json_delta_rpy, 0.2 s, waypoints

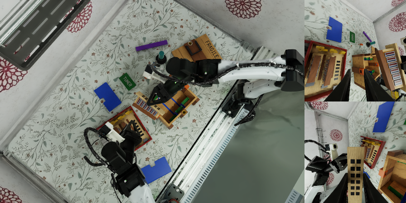R 306 -12 218, 31 82 -49, -3 -50 -86, 31. L 324 112 169, 45 -68 -57, -22 -71 67, 29. Camera 219 106 985, 11 -15 -98, -81 -59 0

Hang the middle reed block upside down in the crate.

{"right": {"position": {"x": -16.0, "y": -14.1, "z": -20.4}, "rotation": {"roll": -15.5, "pitch": 2.9, "yaw": -1.9}, "grip": 0.22}, "left": {"position": {"x": -5.6, "y": 12.4, "z": -35.9}, "rotation": {"roll": 15.5, "pitch": 0.3, "yaw": -2.1}, "grip": 0.32}}
